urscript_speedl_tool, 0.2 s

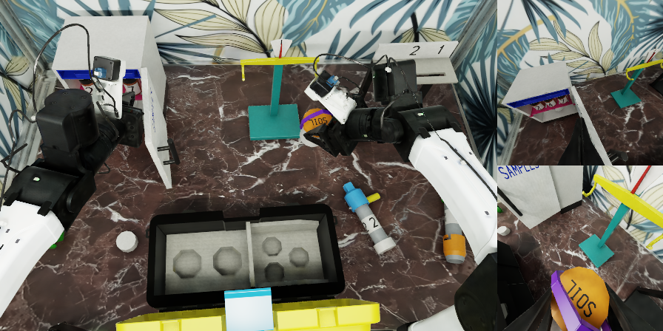R 138 641 415, -60 68 42, 56 -1 83, 60. L -210 553 415, 18 37 91, 97 8 -22, 0. Camera 843, 0 89 45, 100 0 0

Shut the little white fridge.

speedl(in_tool([-0.003, -0.100, -0.042, 0.17, 0.07, -0.18]), a=5) # right
rq_move(111) # right
speedl(in_tool([0.040, 0.101, 0.013, -0.11, -0.25, -0.04]), a=5) # left
rq_move(255) # left
